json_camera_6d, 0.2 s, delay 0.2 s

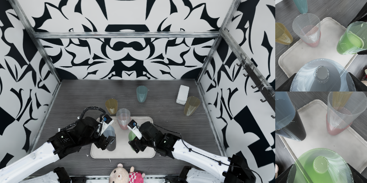R -11 242 797, -56 12 82, 61 -61 50, 82. L -152 211 764, 49 7 87, 70 56 -44, 82. Camera 919, 1 -63 -78
{"right": {"position": [-0.011, 0.242, 0.797], "rotation": [-0.566, -0.779, -0.268, 0.608, -0.615, 0.502], "gripper": 0.082}, "left": {"position": [-0.152, 0.211, 0.764], "rotation": [0.523, -0.823, -0.223, 0.699, 0.564, -0.439], "gripper": 0.082}}

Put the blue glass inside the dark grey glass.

{"right": {"position": [-0.010, 0.244, 0.801], "rotation": [-0.561, -0.784, -0.264, 0.614, -0.609, 0.502], "gripper": 0.059}, "left": {"position": [-0.155, 0.219, 0.771], "rotation": [0.517, -0.825, -0.226, 0.699, 0.560, -0.444], "gripper": 0.060}}
